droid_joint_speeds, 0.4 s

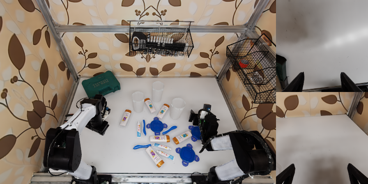R joints 4 88 16 53 12 4, 368 -310 79, 93 -13 -34, -14 -99 0, 94. L joints -7 89 62 -67 -6 17, 245 295 82, -6 11 -99, -41 -91 -7, 63. Camera -119 61 887, 63 1 -78, 0 -100 -1

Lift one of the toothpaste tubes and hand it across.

[0.00, 0.00, 0.00, 0.00, 0.00, 0.00, 0.00, -0.51, -0.03, -0.06, 0.03, 0.04, -0.05, 0.47]
